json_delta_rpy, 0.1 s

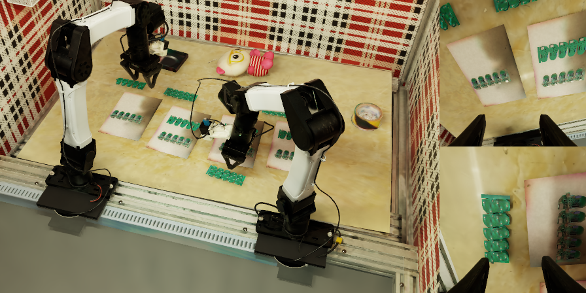R 165 -101 60, -1 17 -99, 100 -8 -2, 57. L 311 221 160, 0 1 -100, -33 -94 -1, 58. Camera -705 -290 1068, 66 18 -73, 26 -97 0

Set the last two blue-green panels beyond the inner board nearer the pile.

{"right": {"position": {"x": -2.6, "y": -0.6, "z": -0.6}, "rotation": {"roll": 0.1, "pitch": -0.1, "yaw": -0.3}, "grip": 0.66}}
